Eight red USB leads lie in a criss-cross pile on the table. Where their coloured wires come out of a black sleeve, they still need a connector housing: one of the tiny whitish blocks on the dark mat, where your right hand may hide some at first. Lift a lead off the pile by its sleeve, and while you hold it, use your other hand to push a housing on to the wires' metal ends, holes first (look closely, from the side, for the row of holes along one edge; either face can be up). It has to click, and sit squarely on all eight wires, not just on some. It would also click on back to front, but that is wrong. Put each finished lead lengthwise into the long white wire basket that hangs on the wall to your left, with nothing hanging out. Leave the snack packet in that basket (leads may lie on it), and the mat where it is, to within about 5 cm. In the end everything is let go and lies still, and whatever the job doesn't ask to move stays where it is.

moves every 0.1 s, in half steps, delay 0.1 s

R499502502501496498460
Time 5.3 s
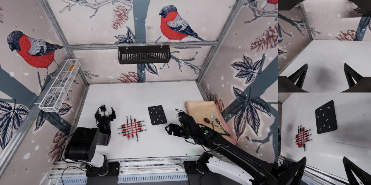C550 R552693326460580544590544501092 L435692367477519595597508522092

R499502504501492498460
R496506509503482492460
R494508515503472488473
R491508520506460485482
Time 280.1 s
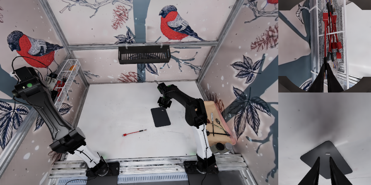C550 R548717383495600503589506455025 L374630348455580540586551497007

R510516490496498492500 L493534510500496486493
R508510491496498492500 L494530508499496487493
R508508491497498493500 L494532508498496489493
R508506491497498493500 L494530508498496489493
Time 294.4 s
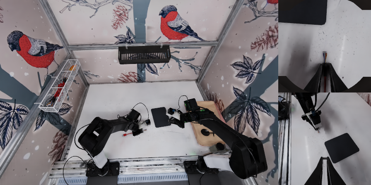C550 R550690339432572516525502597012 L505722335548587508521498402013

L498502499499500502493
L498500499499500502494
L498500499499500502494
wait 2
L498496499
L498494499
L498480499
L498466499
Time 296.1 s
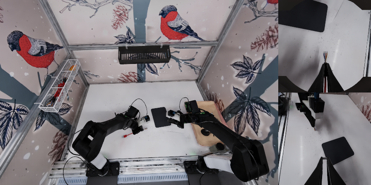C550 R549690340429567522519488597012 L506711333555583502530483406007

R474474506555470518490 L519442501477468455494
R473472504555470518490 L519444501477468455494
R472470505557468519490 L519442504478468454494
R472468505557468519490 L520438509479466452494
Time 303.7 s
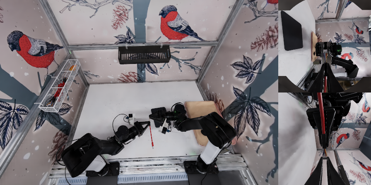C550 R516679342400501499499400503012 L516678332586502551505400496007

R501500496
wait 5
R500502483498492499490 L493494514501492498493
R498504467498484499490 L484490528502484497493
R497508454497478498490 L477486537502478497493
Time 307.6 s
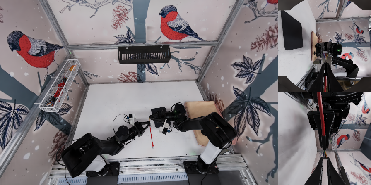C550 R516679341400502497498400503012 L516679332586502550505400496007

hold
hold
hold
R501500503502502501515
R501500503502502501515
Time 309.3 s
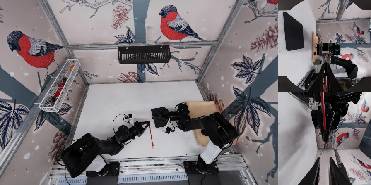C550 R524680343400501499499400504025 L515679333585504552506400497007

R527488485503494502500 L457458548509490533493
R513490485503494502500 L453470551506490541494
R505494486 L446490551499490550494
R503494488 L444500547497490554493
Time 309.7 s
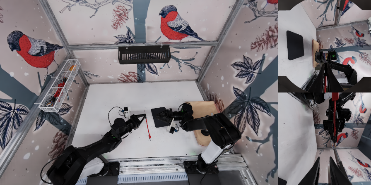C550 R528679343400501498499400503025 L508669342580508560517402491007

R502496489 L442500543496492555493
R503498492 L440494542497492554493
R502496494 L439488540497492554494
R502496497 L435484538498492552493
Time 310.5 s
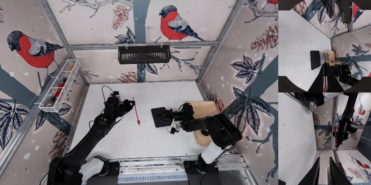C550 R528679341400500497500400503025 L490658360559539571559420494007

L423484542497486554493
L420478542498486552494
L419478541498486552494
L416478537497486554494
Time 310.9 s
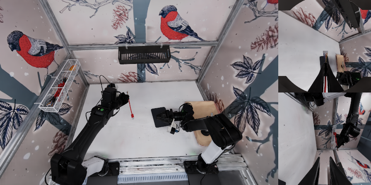C550 R528679342400500497500400503025 L480653368544550575576435499007

L416476537497486554494
L416474537497484554494
L413472535497484554494
L413472535496484553494
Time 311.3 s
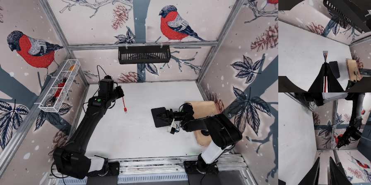C550 R528679342400500497500400503025 L469648376526557578589455504007

L410472533496484553494
L410470533494484554494
L409470530494484554494
L409468530494482554494
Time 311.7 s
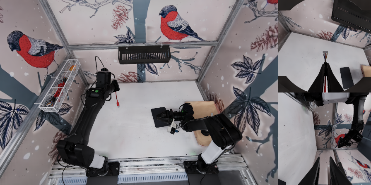C550 R528679342400500497500400503025 L458642384506560579597476511007

L406468528493482553494
L406466528493482553494
L404464527493482553494
L405466525493482553494
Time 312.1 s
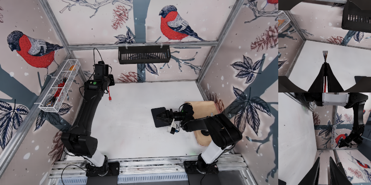C550 R528679342400500497500400503025 L446636391486560579598499518007

L405464522490482554494
L405464522490482554494
L405460522490480554494
L404462520490480554494
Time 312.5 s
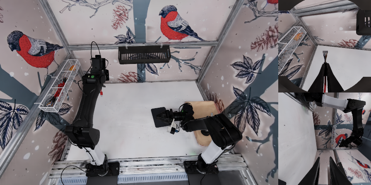C550 R528679342400500497500400503025 L434630397467555577594522525007

L404460520488480553494
L404460520488480553494
L404458520490480551494
L406458518488480553494
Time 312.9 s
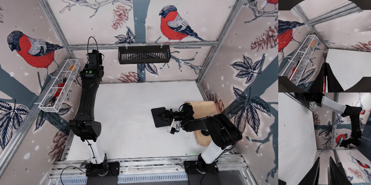C550 R528679342400500497500400503025 L421624402449546572584544531007

L407454519491480552494
L408448522493480553494
L408444522494480552494
L408442522494480552494
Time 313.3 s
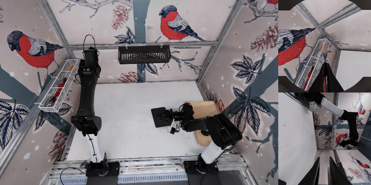C550 R528679342400500497500400503025 L408619407433535566568564534007

L408446517495482547494
L411450514495482543494
L413460506497486532494
L415468500500490524494
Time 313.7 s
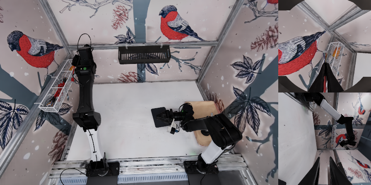C550 R528679342400500497500400503025 L395614411423522560550578537007

L420480494502494516494
L421486495505498511494
L430500496503502502494
L441504498504506498494
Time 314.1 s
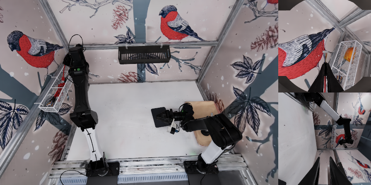C550 R528679342400500497500400503025 L381612410418516555542582539007

L458514498502510489494
L471532500498512484494
L488552497494516474494
L498568492486518467494
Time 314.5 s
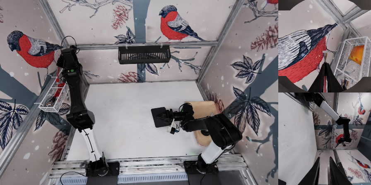C550 R528679342400500497500400503025 L373615409420519557546580538007

L505564472483516464494
L510548454483514464494
L512532440484512467494
L513512431486510471494
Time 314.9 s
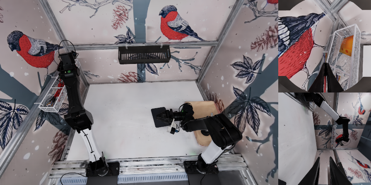C550 R528679342400500497500400503025 L372627407428537559560575526007

L515498432490508476494
L513492449494504484494
L515496457495504487494
L513500463496504488494
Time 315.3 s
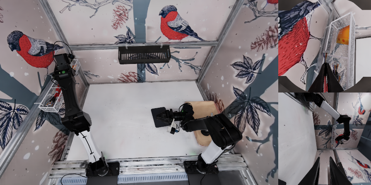C550 R528679342400500497500400503025 L373629400434548558568571519007

L509500462495502489494
L505494460498500492494
L506488463500500493494
L507484468502500494494
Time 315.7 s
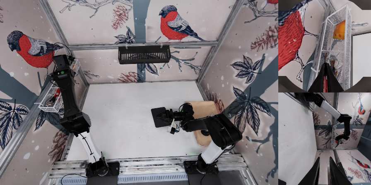C550 R528679342400500497500400503025 L374632397437553557572568515007

L506478470503500495494
L505484467502500494494
L504482469
L505480472
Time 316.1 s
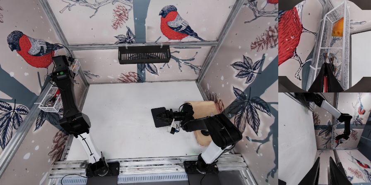C550 R528679342400500497500400503025 L374633395439556556573567513007

L504478476
L505478479
L505478479
L505478479
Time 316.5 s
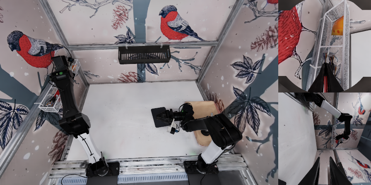C550 R528679342400500497500400503025 L374633394439556556573567513007

L504480481
L502486489
hold
L499508504
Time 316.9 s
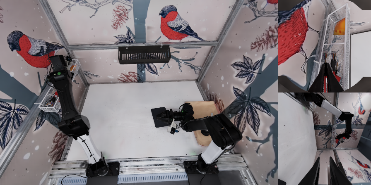C550 R528679342400500497500400503025 L375629392439555557574566515007

L499510504
L499508504
L498508506
L498508506
L497508505
L499506504
L499506504
L498506503
L498506503498500499514
L498506503498500499514
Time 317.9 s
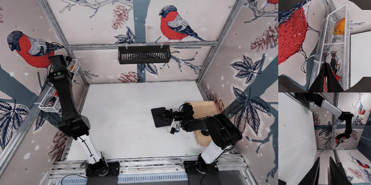C550 R528679342400500497500400503025 L375629391439555557574566515007

L498504503500500500511
hold
L500496500
hold
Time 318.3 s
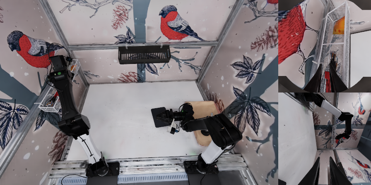C550 R528679342400500497500400503025 L375631392439556557574566514019

L500496500
L500496500
L500496500
L501494498
L501490498
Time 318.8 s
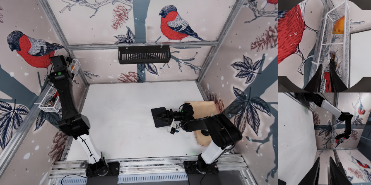C550 R528679342400500497500400503025 L374632392440556556574566514019

L502490497
L502488497
L502488497
L503490495
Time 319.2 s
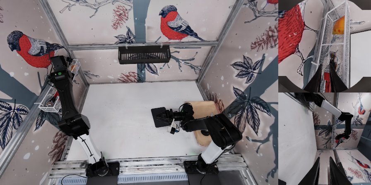C550 R528679342400500497500400503025 L374632393439556556574566514019

L503490495
L503490495
L502494497
hold
hold
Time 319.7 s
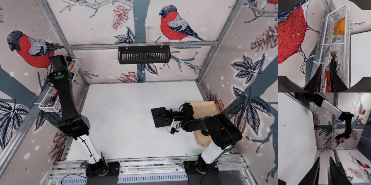C550 R528679342400500497500400503025 L375630392439555557574566515019

L499504502
L499504502
hold
hold
L499504502
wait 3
L501500498499500502500
L504496498498500503500
L510486492498500511500
L518478488496500517500
L531474480498500525500
L545466477499500533500
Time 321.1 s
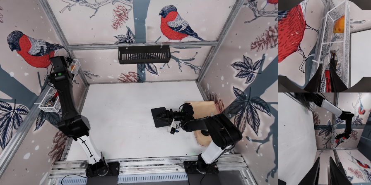C550 R528679342400500497500400503025 L375631391438555556572568514019

L554464467499500533500
L551460460499498530500
L539458447494496523500
L532460435490494515500
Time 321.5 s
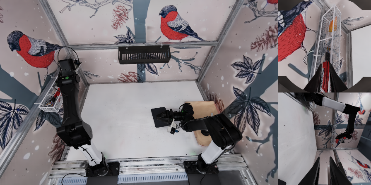C550 R528679342400500497500400503025 L385629386433549556564576510019

L530466424487492508500
L534478414481492504500
L527492436482494502500
L524496439480494501500
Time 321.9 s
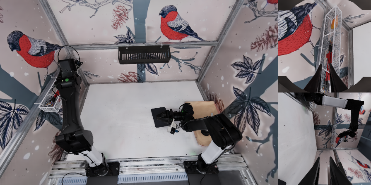C550 R528679342400500497500400503025 L390622376430548554561579509019

L521496444481494499500
L524490444484494499500
L520486453490496500500
L517484454492496502500
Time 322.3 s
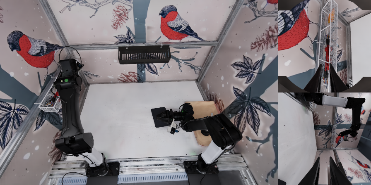C550 R528679342400500497500400503025 L393623370431553549562578503019

L515486457492496502500
L514486461492496502500
L514486466493496503500
L513486467494496501500
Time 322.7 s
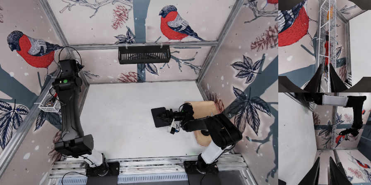C550 R528679342400500497500400503025 L395621366431555547562578501019

L510488471494496501500
L510486471
L510488471496496502500
L511490473496498502500
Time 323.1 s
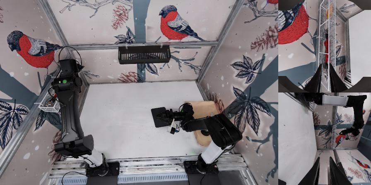C550 R528679342400500497500400503025 L396621363431556546563578501019

L507488478
L505488482
L505490486
L503490488
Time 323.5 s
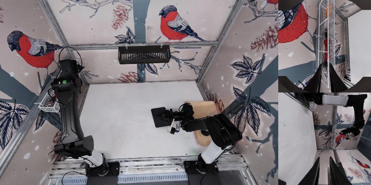C550 R528679342400500497500400503025 L397620362431556545563578500019

L503490488
L502490489
L501492491
L499496494
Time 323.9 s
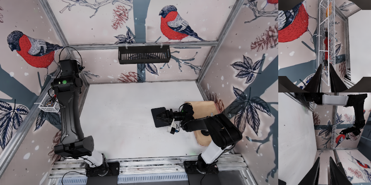C550 R528679342400500497500400503025 L397620361430556545562578500019

hold
hold
hold
hold
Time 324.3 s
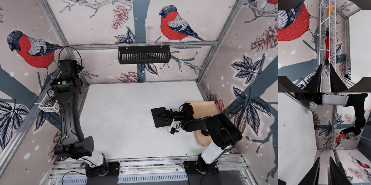C550 R528679342400500497500400503025 L397619360430555544562579500019

hold
hold
hold
hold
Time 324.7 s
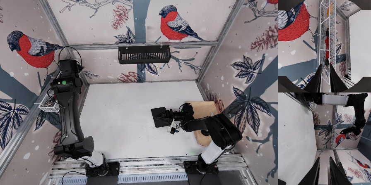C550 R528679342400500497500400503025 L397619360430555544562579500019

hold
hold
hold
hold
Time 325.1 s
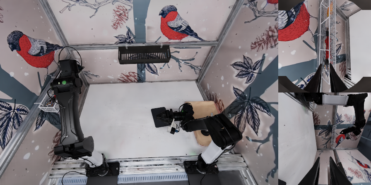C550 R528679342400500497500400503025 L397619360430555544562579500019

hold
hold
hold
hold
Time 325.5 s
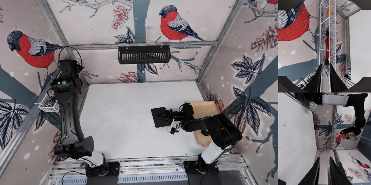C550 R528679342400500497500400503025 L397619360430555544562579500019

done
